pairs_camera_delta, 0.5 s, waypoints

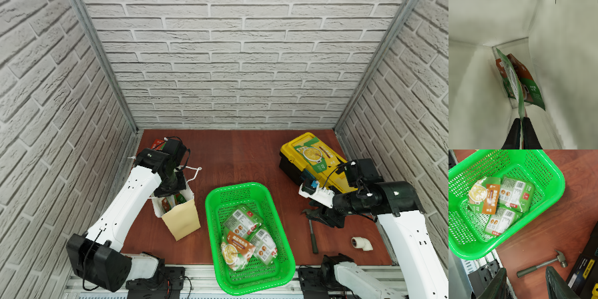R 273 188 657, -48 37 79, 42 -70 58, 40. L -184 148 759, -7 47 88, 96 -21 19, 2. Camera 883, 0 -63 -78

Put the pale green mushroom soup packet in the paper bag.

R: position x=+0 y=+0 z=+0 rotation rx=+0.0 ry=+0.0 rz=-0.1 grip=-1 | L: position x=-3 y=+6 z=+3 rotation rx=-2.2 ry=-1.0 rz=-0.2 grip=-2
